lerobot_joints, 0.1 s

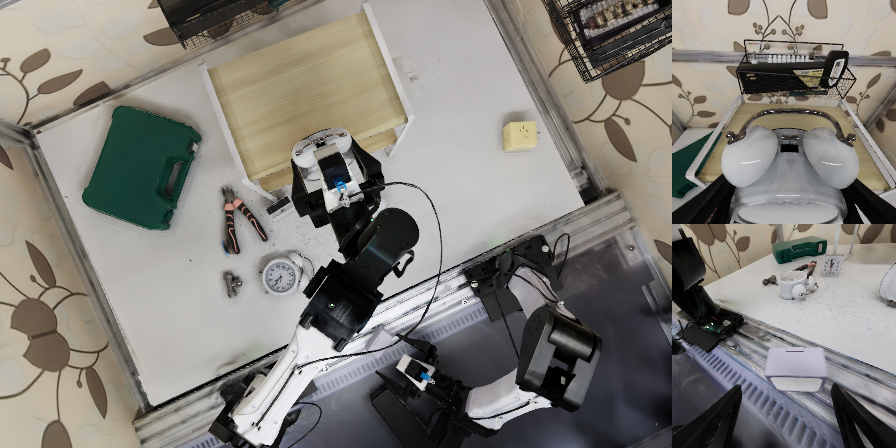R joints 127 111 56 -38 66 101, -56 25 53, 74 53 -41, 53 -84 -14, 83. L joints -64 98 112 -45 -54 -26, 332 -5 411, 95 -6 -29, -6 -100 1, 84. Camera 203 41 1104, 5 -3 -100, -43 -90 0
{"right_j1.pos": 126.7, "right_j2.pos": 111.0, "right_j3.pos": 55.9, "right_j4.pos": -38.2, "right_j5.pos": 66.0, "right_j6.pos": 101.2, "right_grip.pos": 88, "left_j1.pos": -63.5, "left_j2.pos": 97.6, "left_j3.pos": 112.2, "left_j4.pos": -45.5, "left_j5.pos": -53.8, "left_j6.pos": -26.1, "left_grip.pos": 89}

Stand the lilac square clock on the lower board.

{"right_j1.pos": 122.8, "right_j2.pos": 117.7, "right_j3.pos": 58.0, "right_j4.pos": -39.7, "right_j5.pos": 69.2, "right_j6.pos": 101.0, "right_grip.pos": 88, "left_j1.pos": -58.3, "left_j2.pos": 105.1, "left_j3.pos": 119.0, "left_j4.pos": -42.2, "left_j5.pos": -47.8, "left_j6.pos": -21.4, "left_grip.pos": 45}
